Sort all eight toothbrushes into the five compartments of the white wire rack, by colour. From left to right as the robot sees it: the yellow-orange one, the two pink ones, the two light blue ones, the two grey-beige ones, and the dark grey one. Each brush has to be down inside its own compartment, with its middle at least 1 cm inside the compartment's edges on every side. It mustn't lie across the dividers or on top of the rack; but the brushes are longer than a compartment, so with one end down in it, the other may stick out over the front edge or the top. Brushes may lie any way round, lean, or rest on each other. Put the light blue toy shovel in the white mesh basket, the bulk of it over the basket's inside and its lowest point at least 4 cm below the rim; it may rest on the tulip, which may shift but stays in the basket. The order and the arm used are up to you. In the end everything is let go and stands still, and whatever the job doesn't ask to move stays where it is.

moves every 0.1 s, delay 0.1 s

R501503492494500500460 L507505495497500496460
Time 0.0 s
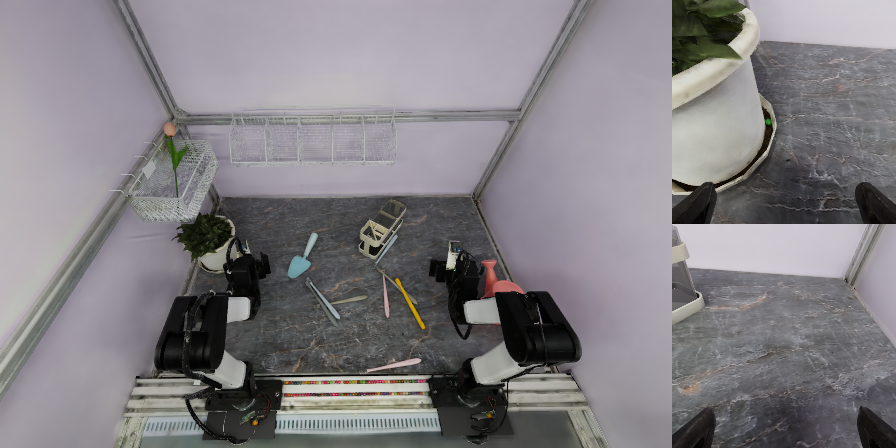C551 R596702378515535592598487488092 L423701377467540586594509532092

R501506483487500501460 L514510490494500493460
R504489471484500502462 L533512481491503487466
R505472463483501503483 L550509475490505482486
R509455459484502504491 L566507470488507480492
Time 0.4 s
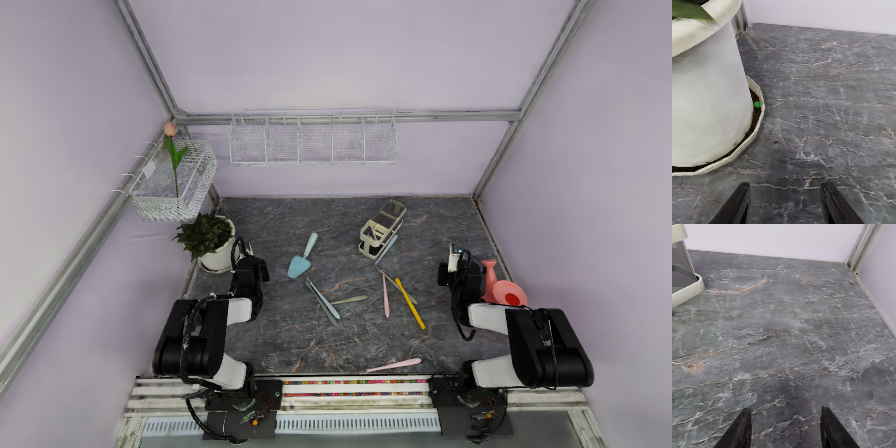C551 R596702374515543589599486490045 L427704375470546584595506530047

R510452455483503506500 L572510467485507479500
R512458448481504507500 L575511466483507481500
R512463443479506509500 L573505470484505482500
R512464439480508511500 L573498474485503484500
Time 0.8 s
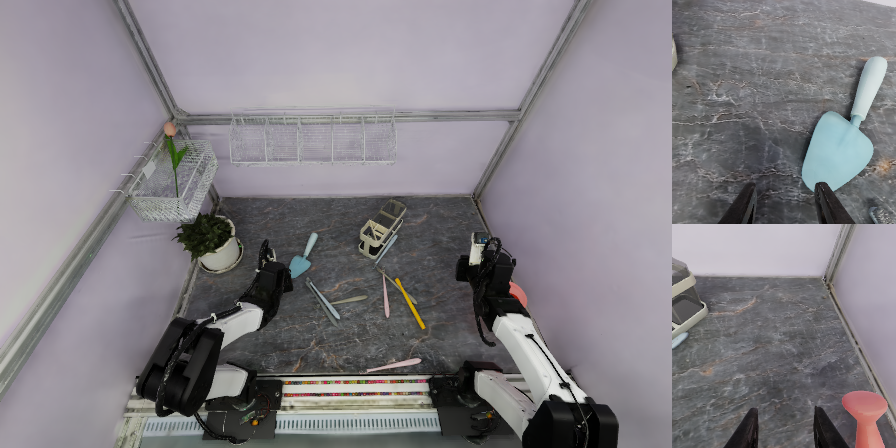C551 R602676363518547586598489485036 L455707365495562579598488515040

R513461438482509512500 L572495475485502485500
R514459442486511511500 L571496475484500488500
R515458447490513511500 L570501474483499491500
R511465463495510508500 L568504472482496495500
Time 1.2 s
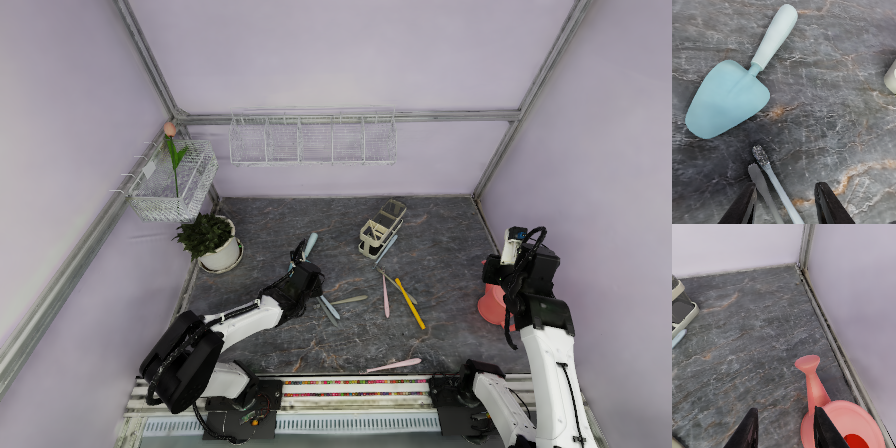C551 R608659349523556579597494476036 L479704358512570570597475508040

R509470477500508505500 L567504472482495497500
R502486488500504503500 L565502473483492499500
R499493493 L563502473484490501500
R498496495 L560503472485488505500
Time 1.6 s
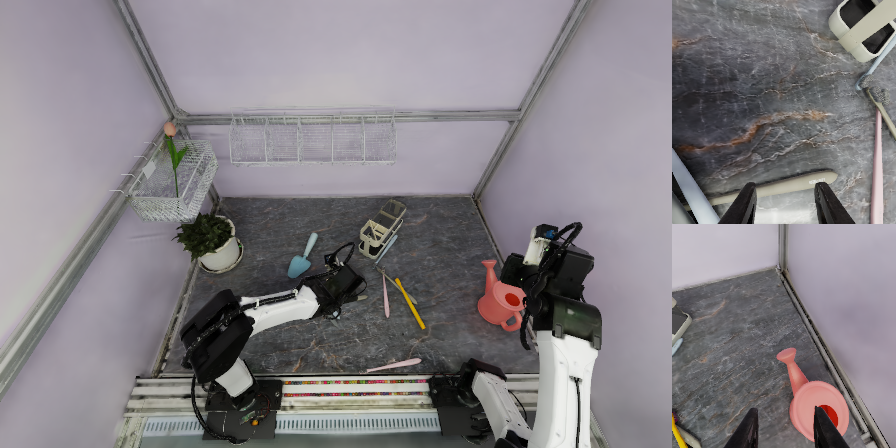C551 R613648340530558576594498465036 L510705349519581555595471511040

R498495497 L558504471486487507500
R498493498 L555504471487485510500
R498493498 L552504470489484512500
R499493499 L549503474491485512500
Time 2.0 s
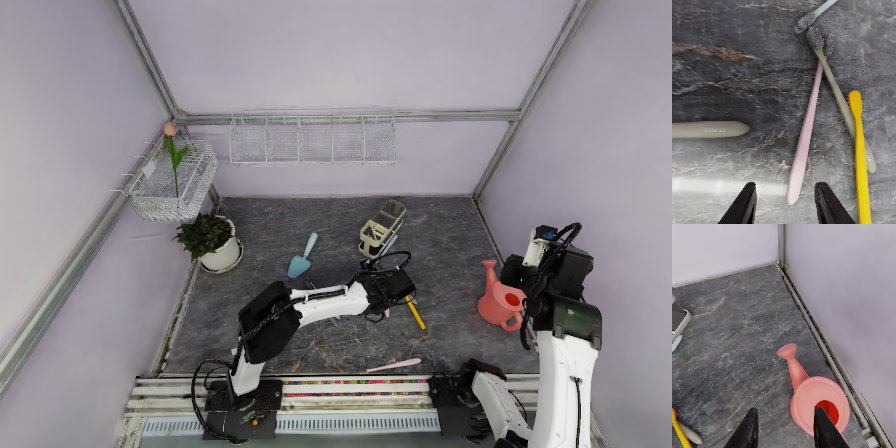C551 R613648340529559575594498465036 L537705341515588544594473521040

R499495500 L545503477494486512500
R500497500 L536501486497490507500
L530499494500494503500
L507501497501496504500
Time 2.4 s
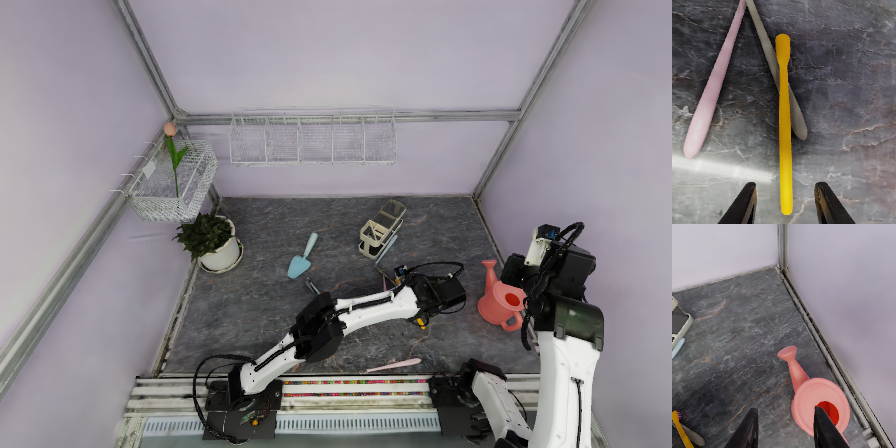C551 R613647340529558576593499464036 L561704336512591541591474531040

L496501500501497505500
L487504499501498507500
L489503500501498506500
L492503500502498505500
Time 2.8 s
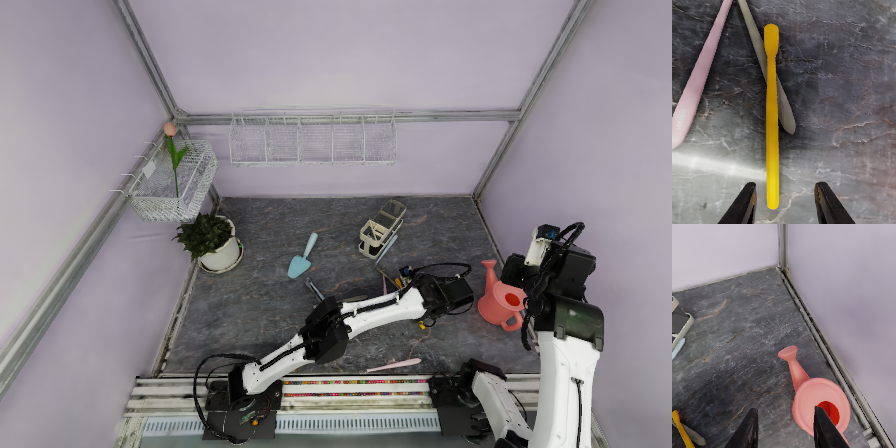C551 R613647340529558576594499465036 L563704335511591540591474533040

L492502501502499505500
L494502500502499504500
L496503500501500503500
L499502499
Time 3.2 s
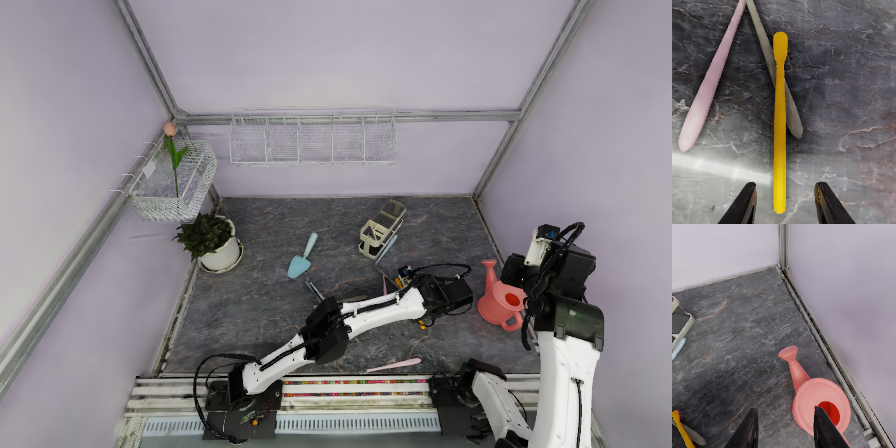C551 R612647340529558576594500465036 L561704336508591542591477534040

hold
hold
hold
hold
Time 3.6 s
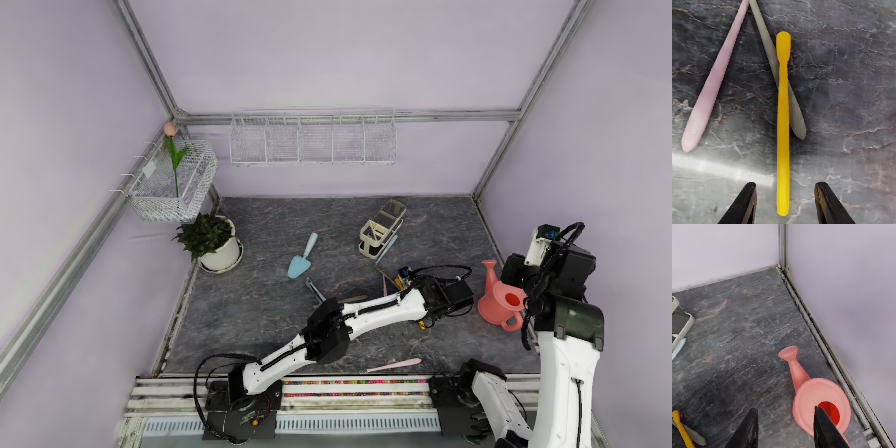C551 R612647340529558576594500465036 L561705335507591542592478534040

hold
L505504502500500498500
L510508503501500496500
L512521504501500496500
L513535504
L507538502500500501500
L503534501499500502500
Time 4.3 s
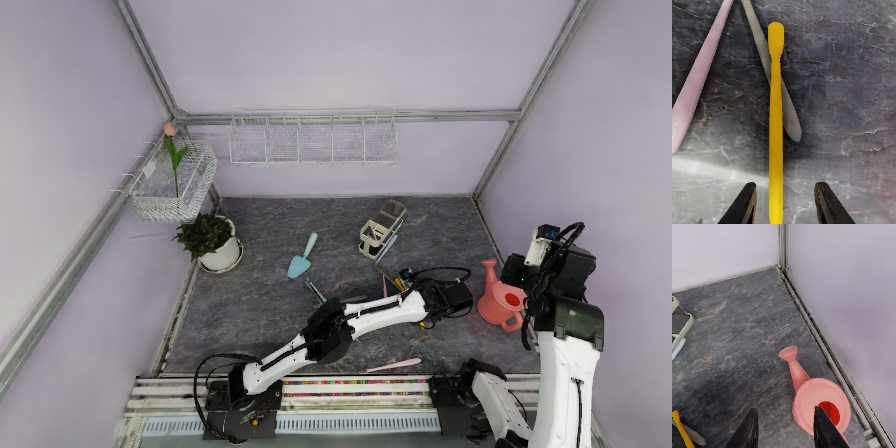C551 R612647340529558576594500465036 L563709336508590542591476533040

L501521500
L500510500
L501505501
L501504501
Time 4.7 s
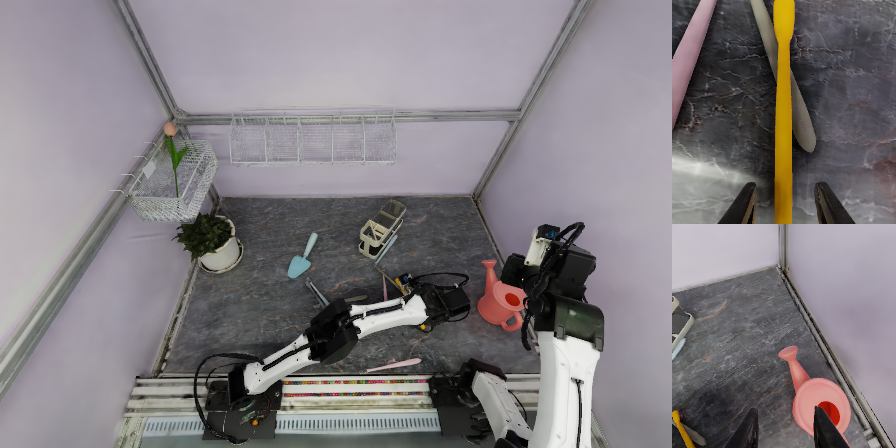C551 R612647340529558576594500465036 L563715336507591542592478534040

L500504500
L500504500
L500503500
hold
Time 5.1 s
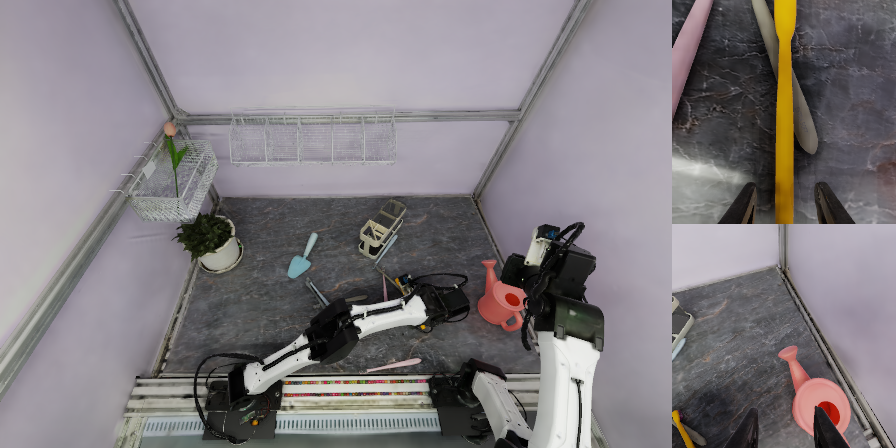C551 R612647340529558576594500465036 L563717336507591542592478534040

hold
hold
hold
hold
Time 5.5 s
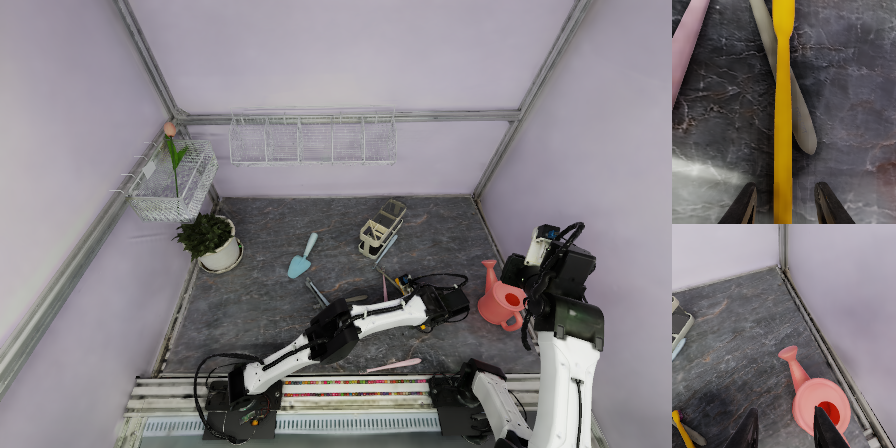C551 R612647340529558576594500465036 L564717336507591542591477534040

hold
L501501500500501499495
L503502500501501497495
L502504499501501498492
L503500499501502497495
L502503499500502498500
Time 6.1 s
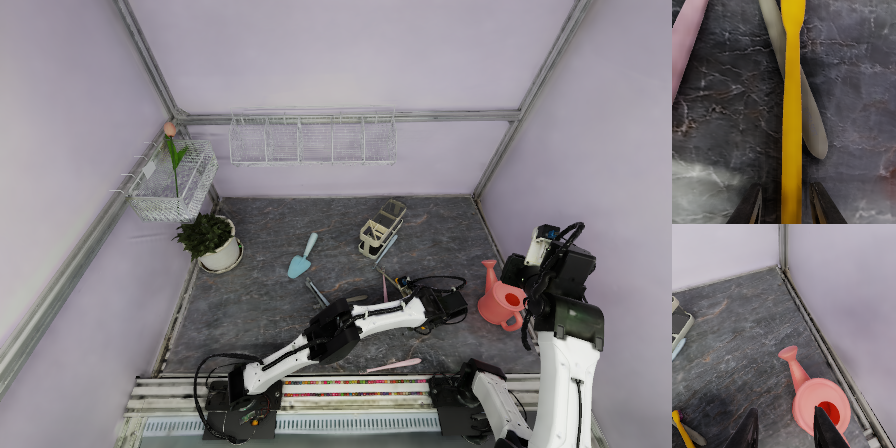C551 R612647340529558576594500465036 L563719336507590542592478533032

L500507498499502500500
L500507498499501500495
L500507498499501500495
L501506498499501500492
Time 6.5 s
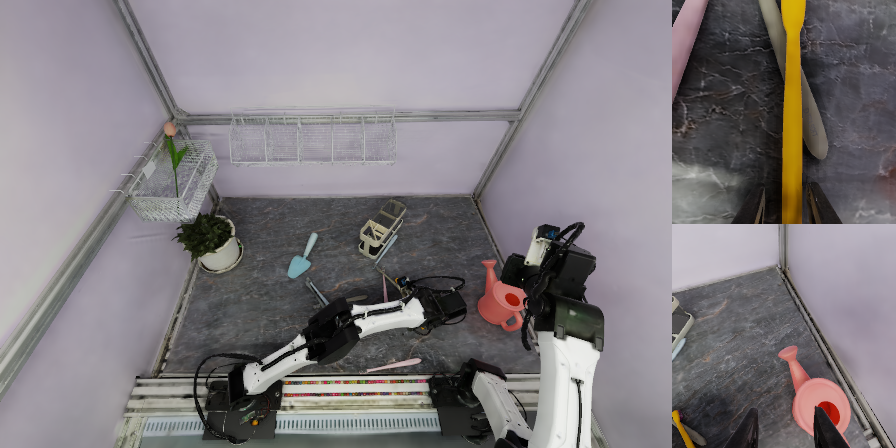C551 R612647340529558576594500465036 L563719336507590543591477533028

L501506498499501500492
L501506498498501500492
L501505498498501500492
L501505498498501501492
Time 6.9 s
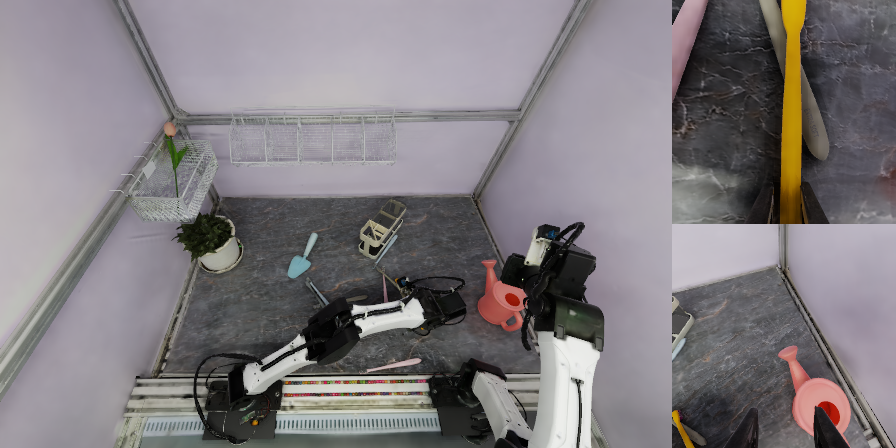C551 R612647340529558576594500465036 L563720336508590543591476533018

L500505498499501501493
L500504499499501501495
L500504499499501501495
L499504499499501501495
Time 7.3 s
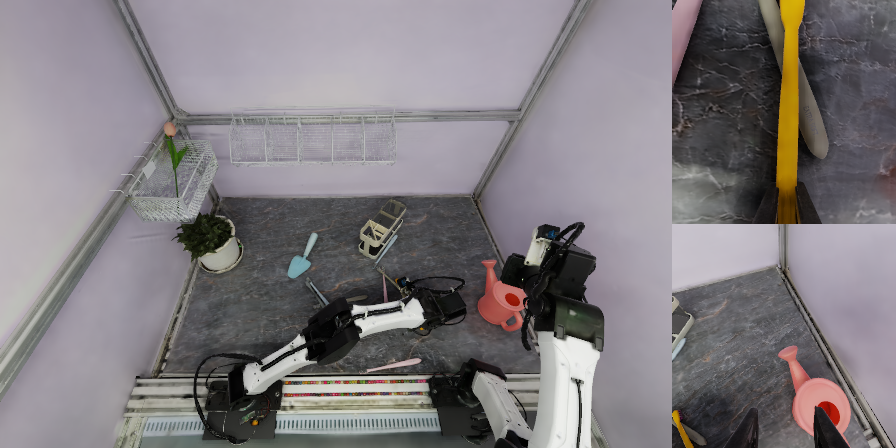C551 R612647340529558576594500465036 L563720336508590543591476533011

L494499497498501504506
L488494496497500506500
L488478496497500506500
L489462496498500505500
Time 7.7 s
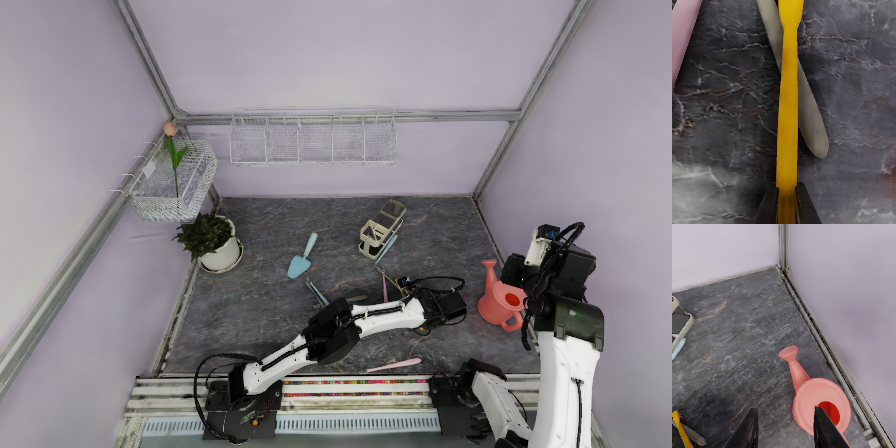C551 R612647340529558576594500465036 L563719335507591541592478532011

L498456500501500500500
L505456504503499496500
L503471504503499497500
L500482503
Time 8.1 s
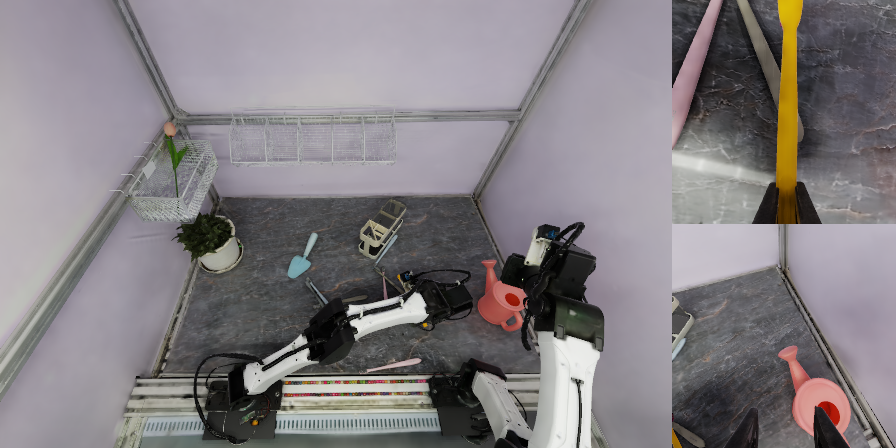C551 R612647340529558576594500465036 L564710335508591540592477532011

L496491501
L496492501
L497492502
L498491502
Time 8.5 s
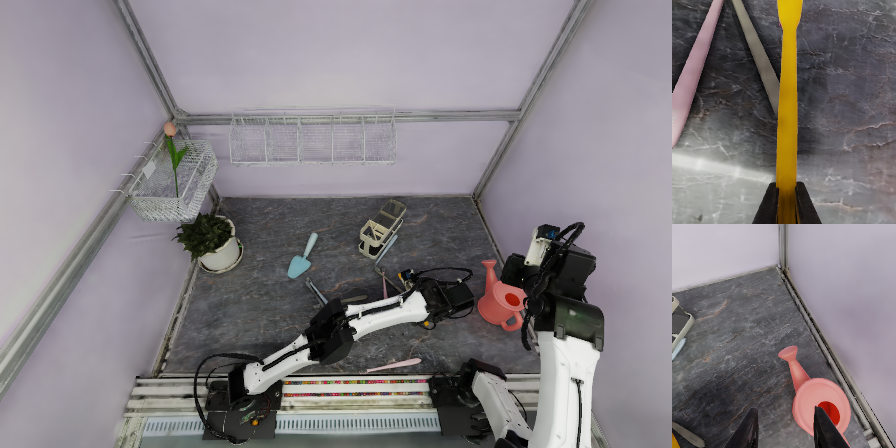C551 R612647340529558576594500465036 L564708335508591540592477532011

L498491502
L499491502
L500492502
L501492503
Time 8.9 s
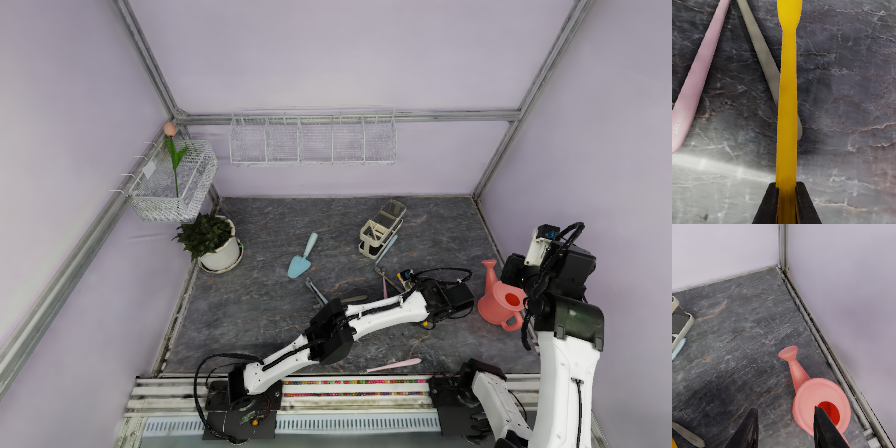C551 R612647340529558576594500465036 L563708335507591540592479532011

L501492502
L502492501
L501494501
L502494500
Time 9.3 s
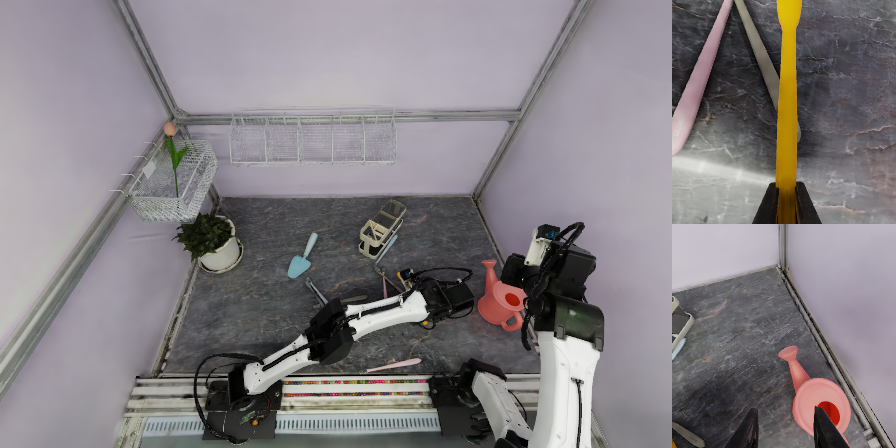C551 R612647340529558576594500465036 L563708335507591542592478532011

L501496499
L501496499
L501497499
L501497499
L500497500
L500497500
L500497500
L500497500
L500498500
hold
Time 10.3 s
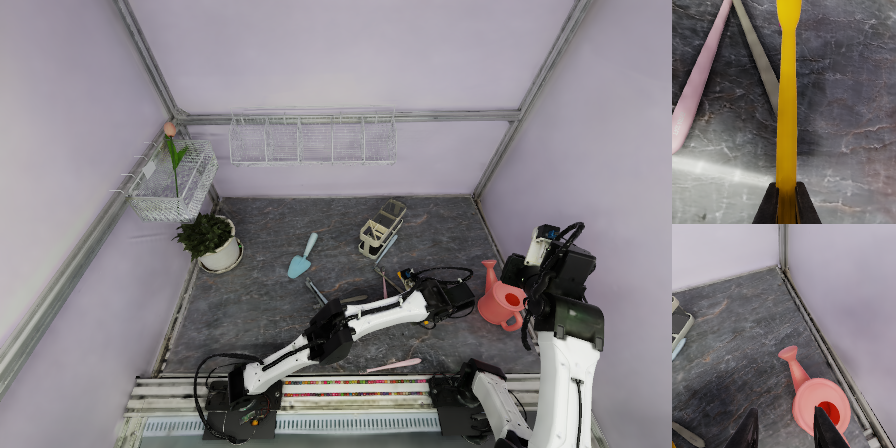C551 R612647340529558576594500465036 L563707335508590542592477532011

hold
L500502500
L500504500
L500504500
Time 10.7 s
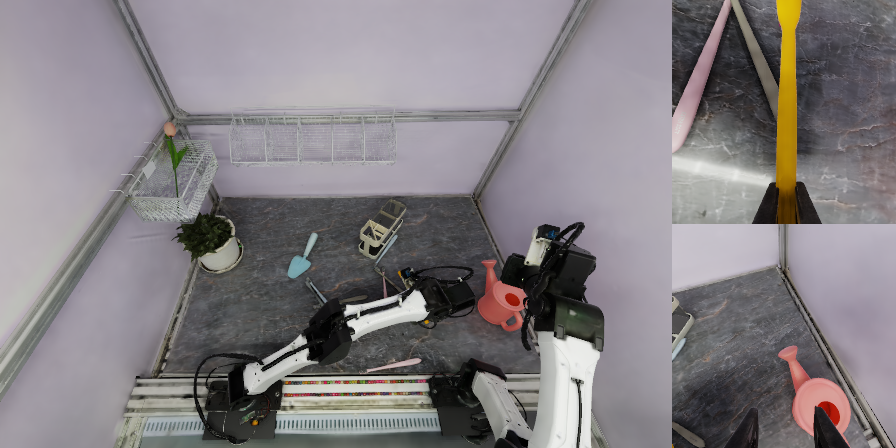C551 R612647340529558576594500465036 L563706335508590542592476532011

L504490505501502495500
L508477511503505489500
L494460521506507485500
L484444529508509481500
L466438541510508481500
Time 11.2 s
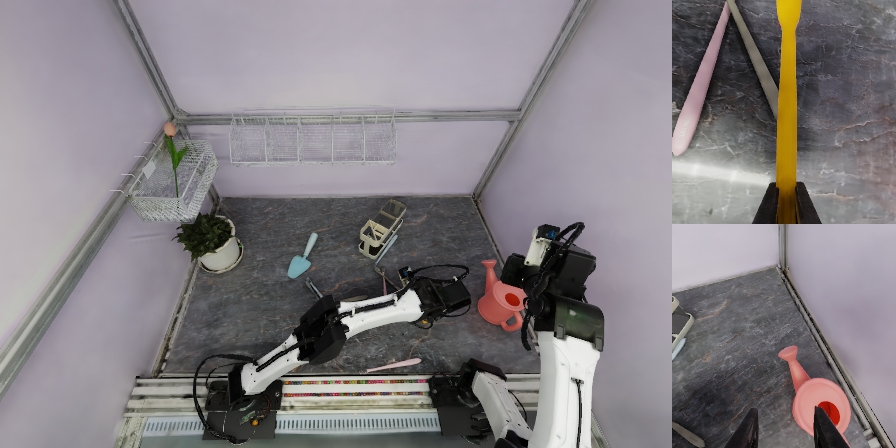C551 R612647340529558576594500465036 L562704335513589543592473529011

L460437549511508482500
L456445548513508485500
L455452545514509488500
L455455542516509490500
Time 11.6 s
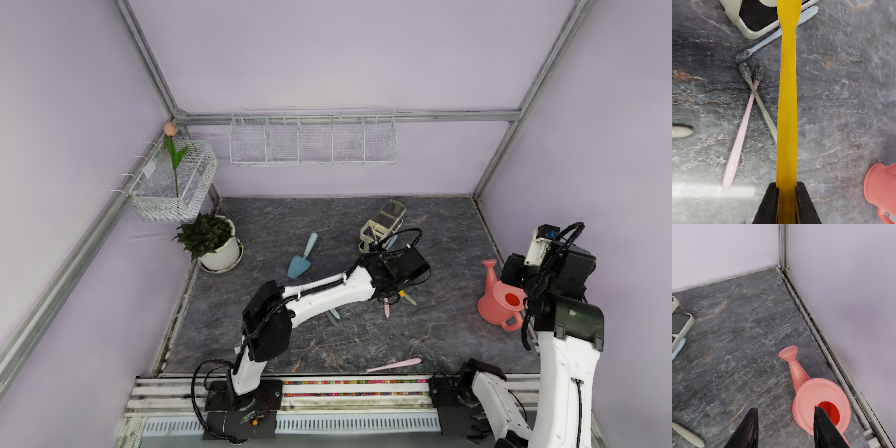C551 R612647340529558576594500465036 L542683349528581551587456522011

L455453543518508490500
L455450544520507491500
L455448544522506492500
L455449545523505496500
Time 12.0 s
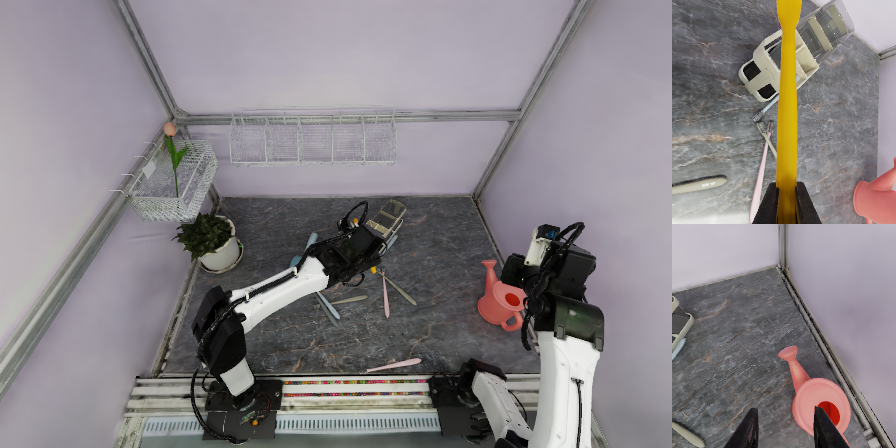C551 R612647340529558576594500465036 L524672360534572561584447515011

L454451545523505499500
L452454546523504502500
L450457547523503505500
L448459547523502508500
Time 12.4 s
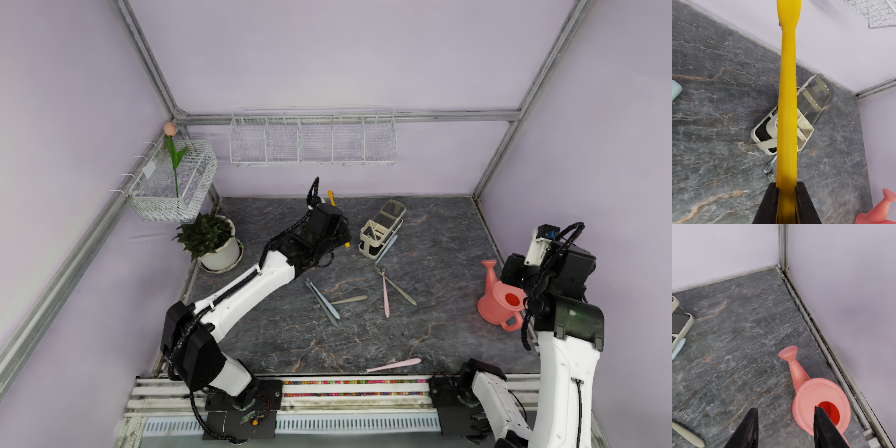C551 R612647340529558576594500465036 L505657374534558574582444505011

L448460547523502510500
L446460548522501513500
L445458548521501515500
L444456550521501517500
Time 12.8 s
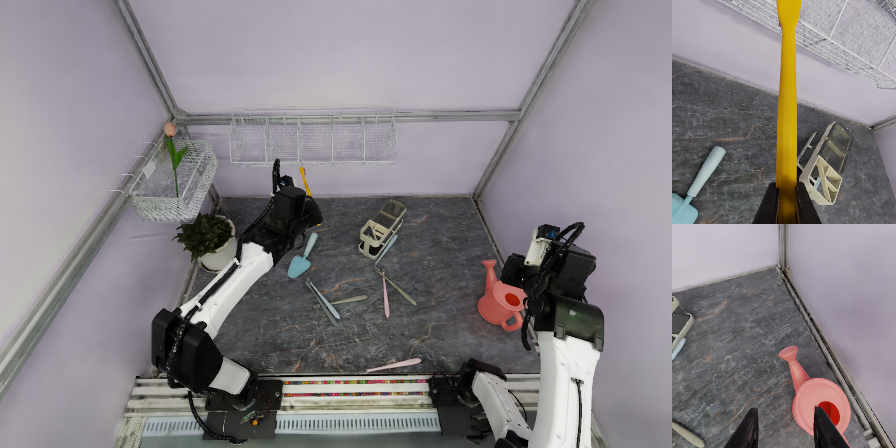C551 R612647340529558576594500465036 L484649388525547584587451501011

L444454554520501519500
L443461556518501521500
L443466556516501522500
L442468555514501523500
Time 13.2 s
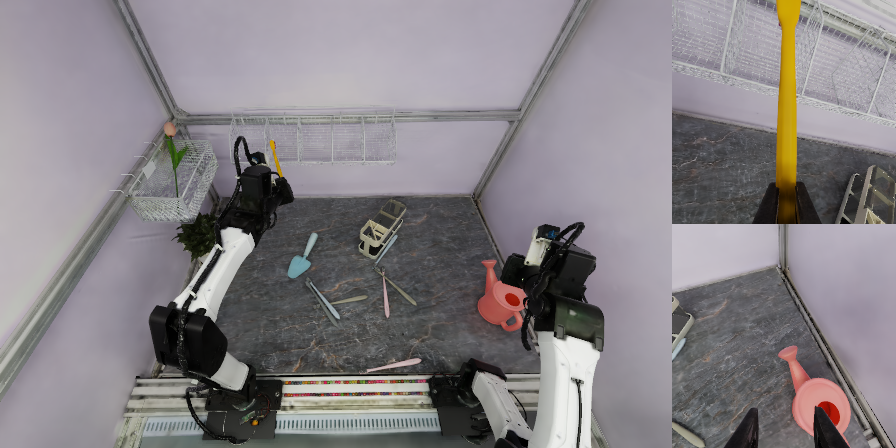C551 R612647340529558576594500465036 L458637403511536593595470501011

L441467555514502524500
L444467552513502522500
L447471548511501521500
L462477539509502515500
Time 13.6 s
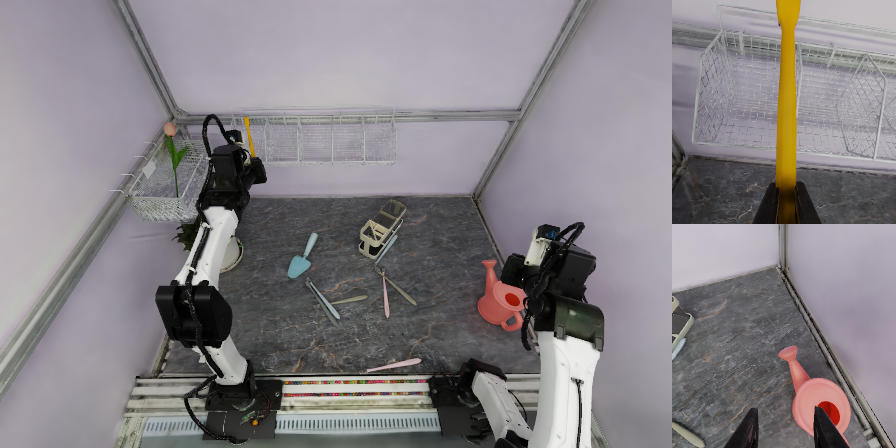C551 R612647340529558576594500465036 L437628418499528596599489504011

L474484530507502510500
L488493519505503506500
L496498513503504504500
L499500511502504503500
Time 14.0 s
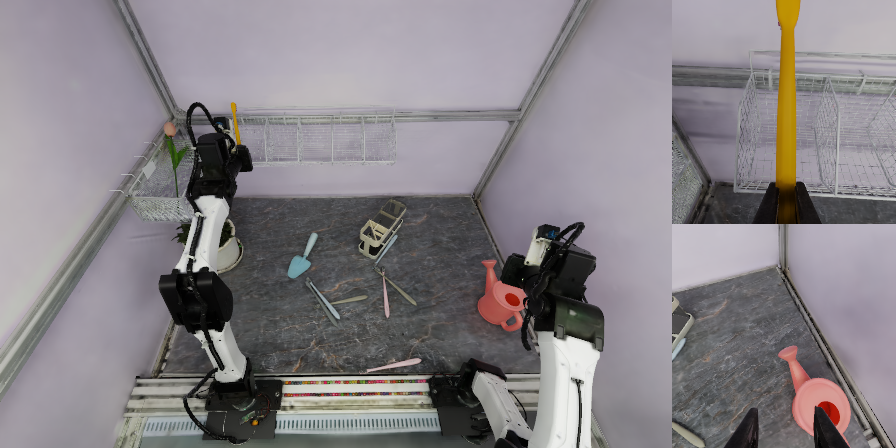C551 R612647340529558576594500465036 L428623425495523597600498505011

L499500511502503502500
L499500511502503501500
L498499511503503501500
L498500510502502501500
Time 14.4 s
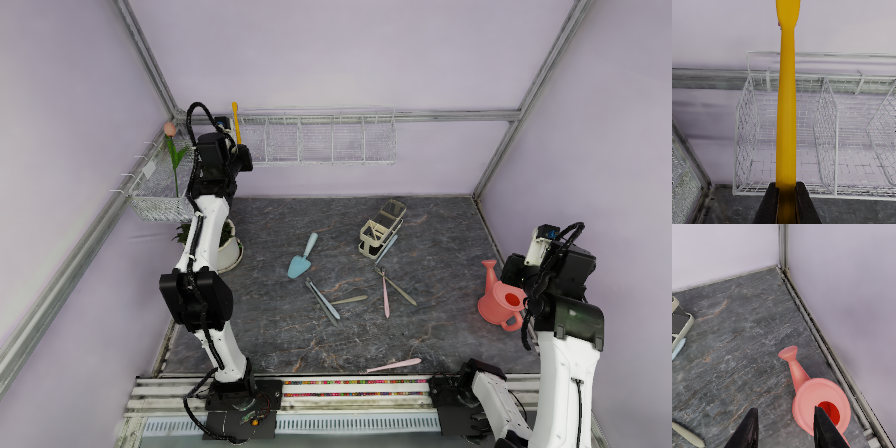C551 R612647340529558576594500465036 L428623425496523597600499504011

L499499507
L500494504503501501500
L501492501503501500500
L500492500
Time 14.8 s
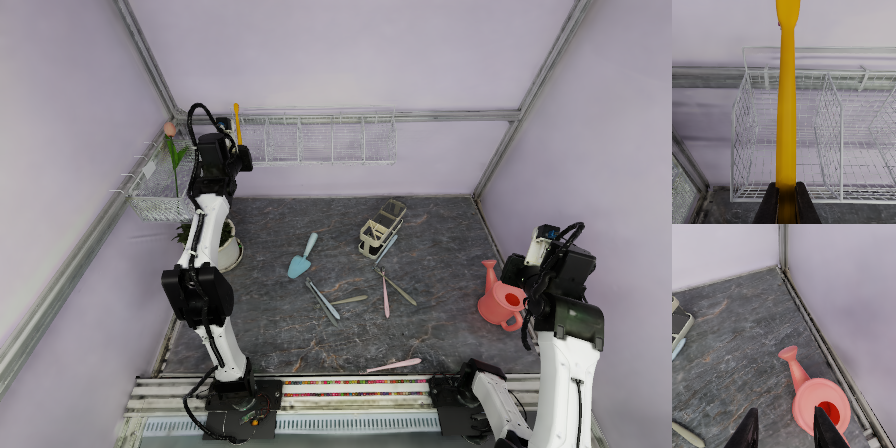C551 R612647340529558576594500465036 L428625428498523597600500502011

L500495500
hold
hold
hold
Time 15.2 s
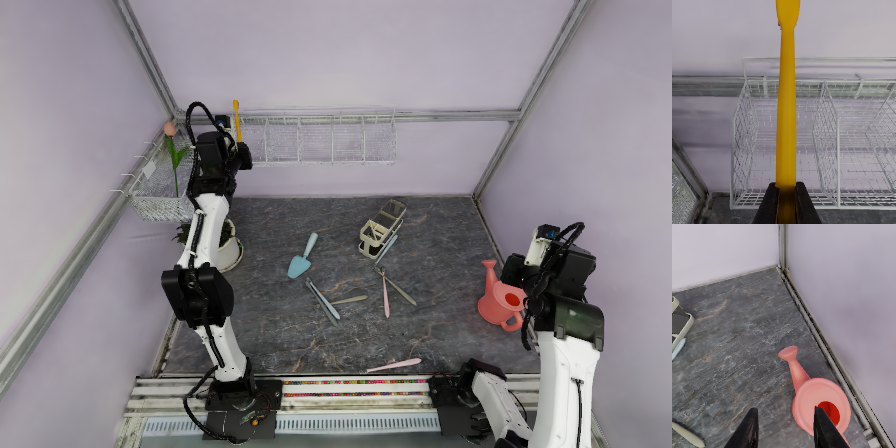C551 R612647340529558576594500465036 L428623428499521598600500502011

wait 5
L499502507500499500500
L499503514501499500500
L499508532502499500500
L499515546
L501523545
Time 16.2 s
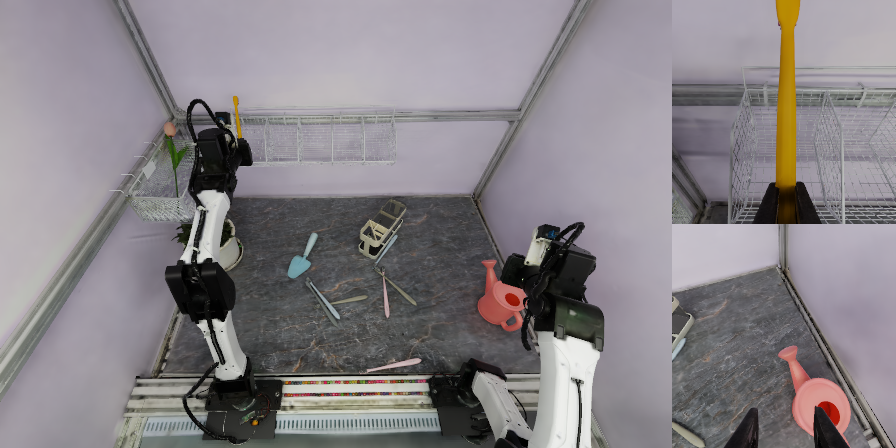C551 R612647340529558576594500465036 L427622433498518598600500502011

L502531536495500500500
L504534520492500499500
L504528512491500500500
L505525506492500500500
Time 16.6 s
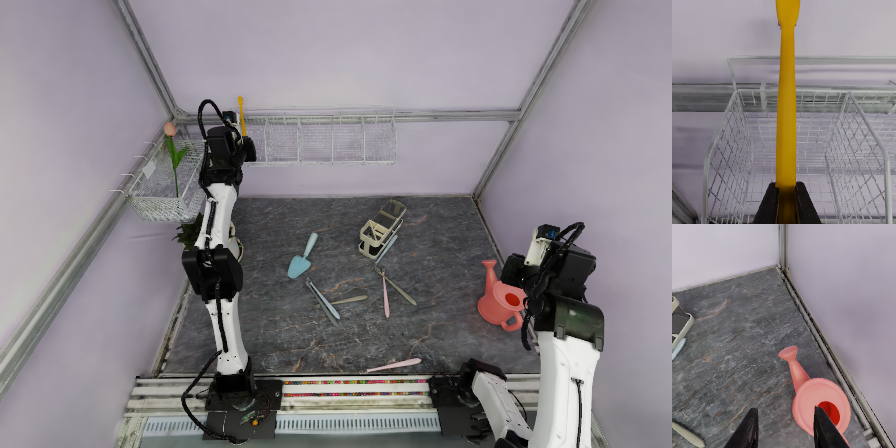C551 R612647340529558576594500465036 L426630445498519598600500502011

L505523506493500500500
L505521505494500500500
L504518504495500500500
L505515502495500500514
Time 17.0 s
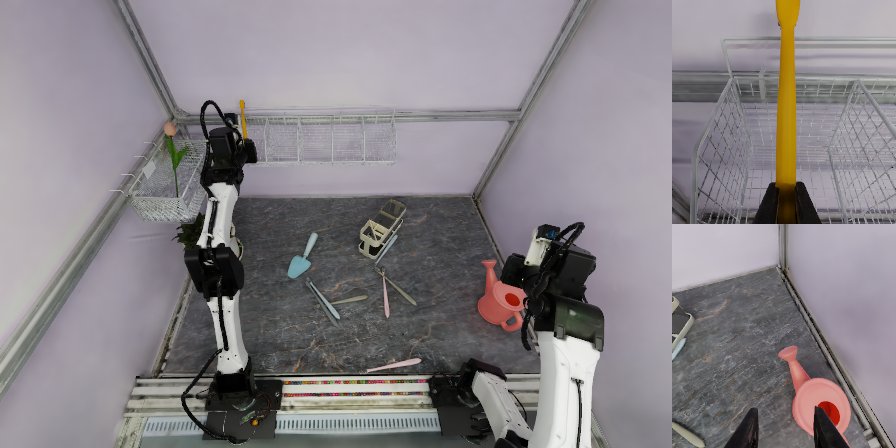C551 R612647340529558576594500465036 L426633446498522598600500502011

L505512501496500500511
L505511501496500500506
L504512501496500500500
L504512501496500500500
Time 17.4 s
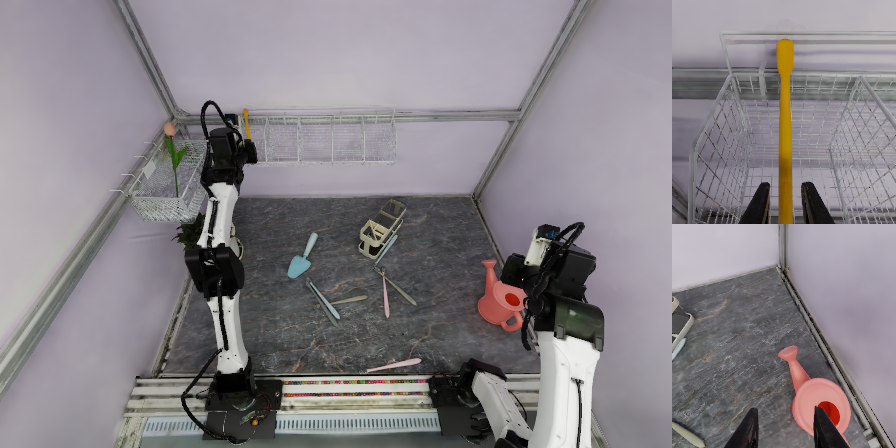C551 R612647340529558576594500465036 L426634447498523597600500502023

L504510501
L504507501
L503503501
hold
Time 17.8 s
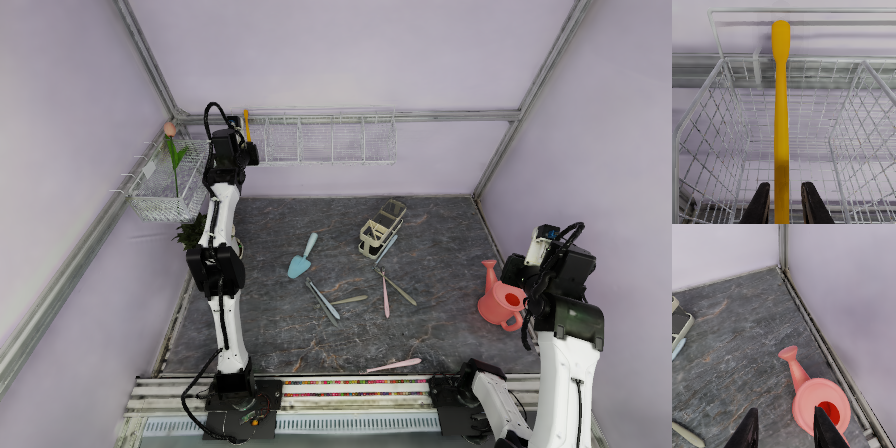C551 R612647340529558576594500465036 L427637447498526596600500502022

L500498500
L499497500
L500498500
L499497499
L499498500
L499498500
L500498500
L500498500
L500498500
L500498500
R494505502499495499500 L500488492
R487510503497490499500 L500478484502500500500
R472525507494480498500 L501460467504500500500
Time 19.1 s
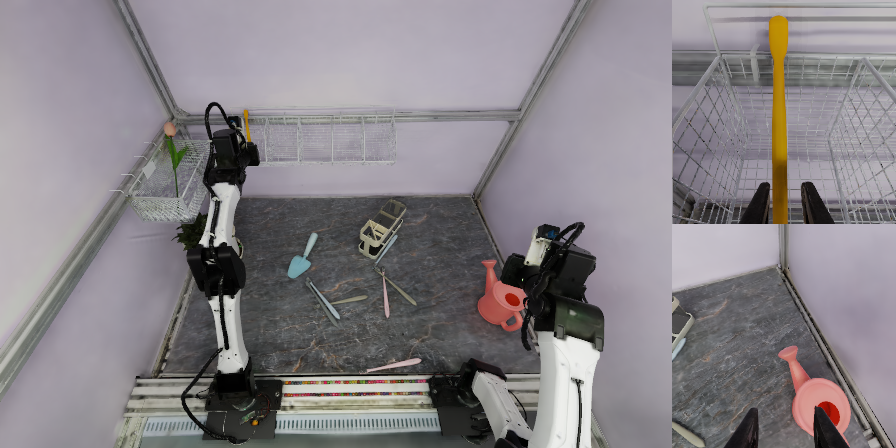C551 R612647340528558576594499466036 L427637447498527596600500502022

R457541511490471497500 L501443450506500500500
R444554514488463497500 L503442429507500500513
R440556516489460496500 L503449416507500500513
R438556517491459496500 L506482411499500500508
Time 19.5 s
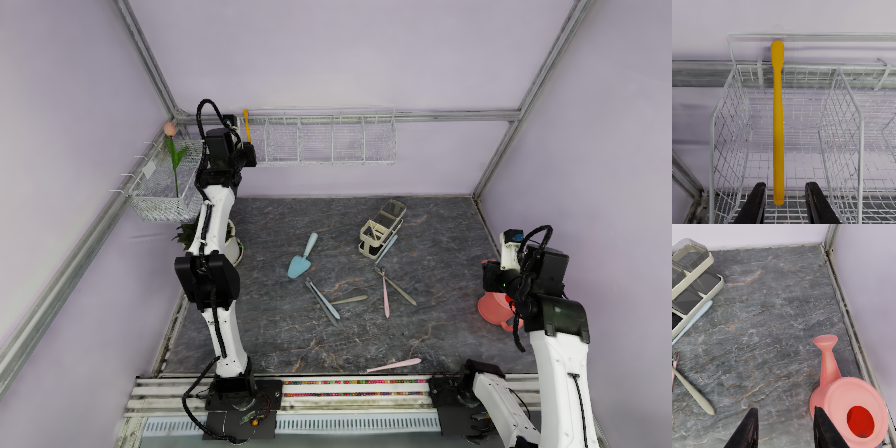C551 R599659342508566575600495494036 L428629433498527596600500502031

R437555518492459496500 L507508415493500499500
R436557519493459497500 L509529419488499499500
R436559518493460497500 L511542419484500499500
R441556514493464498500 L512544417482500499500
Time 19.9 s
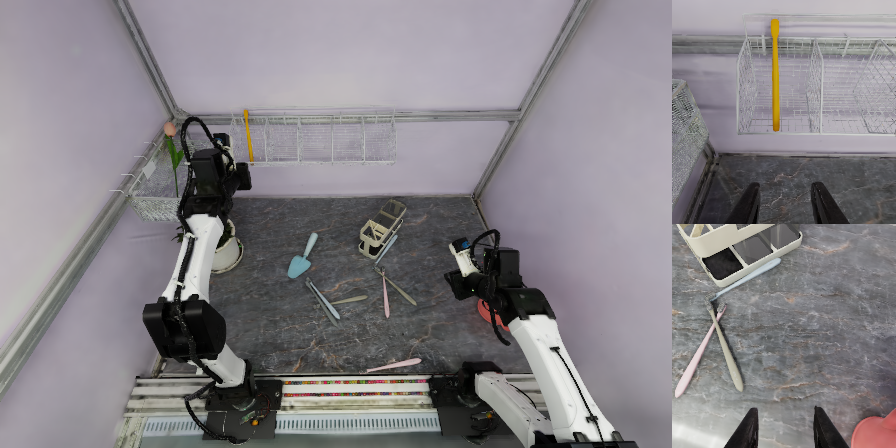C551 R582675346484574565595494531036 L431628409498531595600500502035

R446553510492467499500 L514542414482501499500
R461538505494477500500 L515541412483501500500
R473531499494484500500 L515544412482502500500
R485518495496491500500 L514543418483502500500
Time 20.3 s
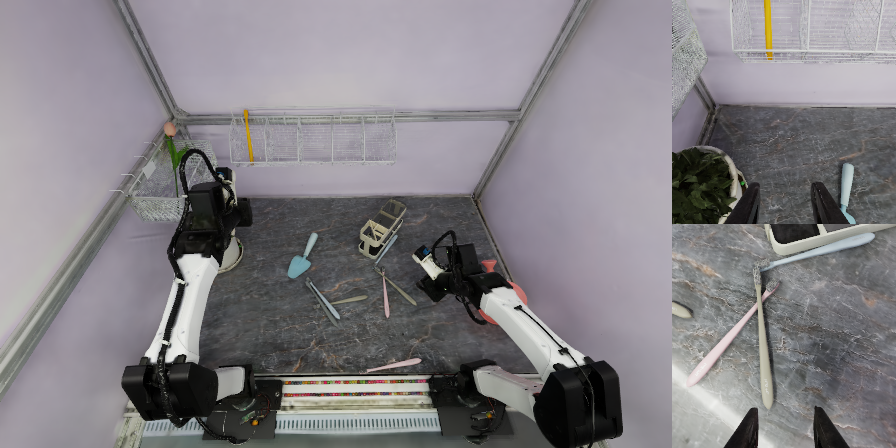C551 R565695350467583545579498562036 L435640380499547588600500501035

R491511495498494501500 L513541425484502501500
R494508494498496501500 L510534446487502501500
R495509494497497501500 L507527464491502500500
R496509493497497501500 L502520481493500500500
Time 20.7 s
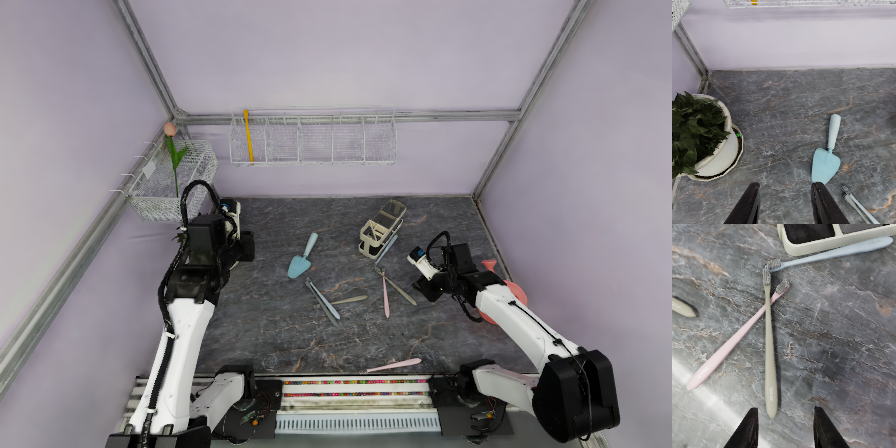C551 R563696351465583544576498565036 L440647359502555583600501497035

R496509493497497501500 L501518488494500500500
R496508493497497501500 L501513491496500500500
R497505495 L500512492497500499500
R498503498 L500511493497500499500
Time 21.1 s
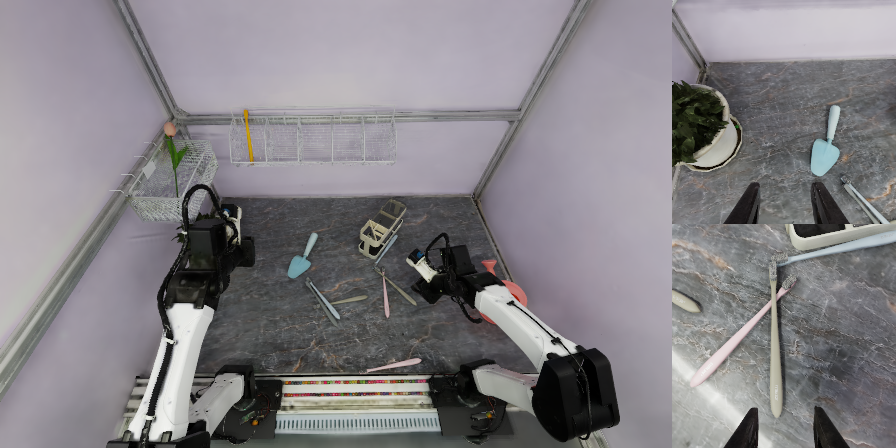C551 R563698349464583542575500566036 L440648357502557582600501497035

R499501499 L500510493497500499500
R500501499 L500507494
L500504496
L500503497
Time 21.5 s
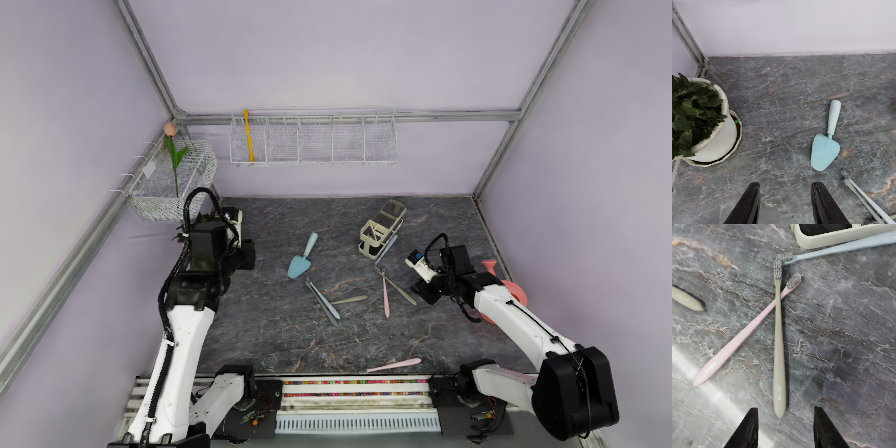C551 R562698349463583541574501567036 L440651356502559581600501497035

hold
hold
hold
hold
